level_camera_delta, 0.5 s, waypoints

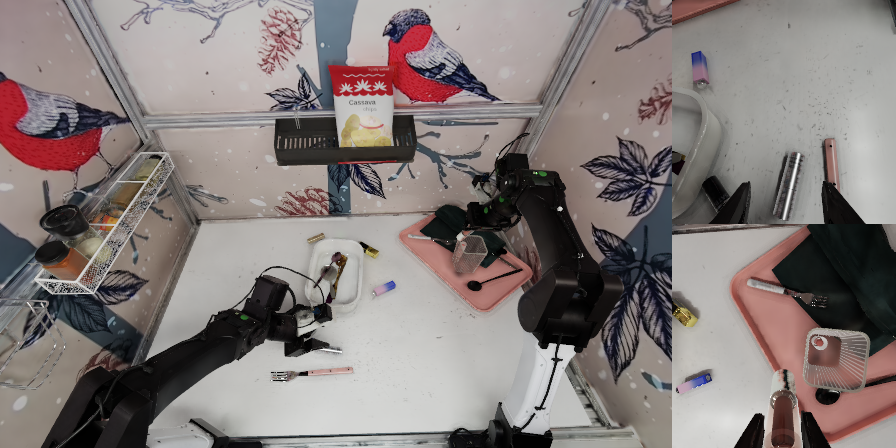R 358 595 558, -15 91 39, 99 14 5, 21. L -47 703 308, 75 65 14, 12 8 -99, 46. Camera 817, -1 72 70, 100 2 0

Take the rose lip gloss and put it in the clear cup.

R534525510492510488485 L481520463490503514501
